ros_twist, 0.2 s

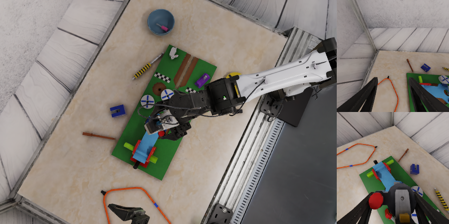R 362 47 192, 46 58 -67, 80 -60 3, 76. L 358 319 312, 90 10 -42, 9 -100 -3, 62. Camera 318 72 845, 6 -12 -99, -89 -46 0

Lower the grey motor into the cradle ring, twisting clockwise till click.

right_twist: {linear: {x: -0.003, y: -0.005, z: -0.055}, angular: {x: -0.03, y: 0.00, z: 0.04}}
right_gripper: {position: 0.035}
left_twist: {linear: {x: 0.000, y: 0.000, z: 0.000}, angular: {x: 0.00, y: 0.00, z: 0.00}}
left_gripper: {position: 0.062}
